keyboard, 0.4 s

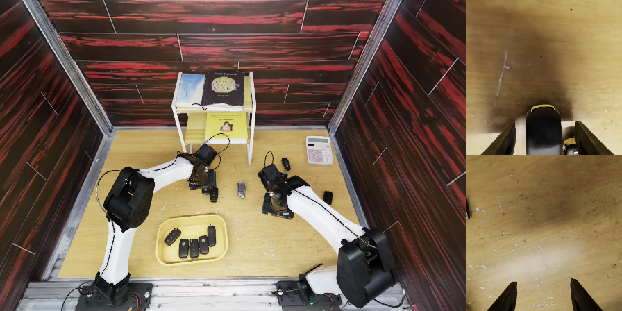R 161 785 368, 9 97 23, 97 -3 -25, 57. L -111 872 527, 10 96 26, 99 -12 6, 57. Camera 891, 1 79 62, 100 -1 0

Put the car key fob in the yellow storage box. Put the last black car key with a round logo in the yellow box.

R> d109 f2 w42 e6 z15
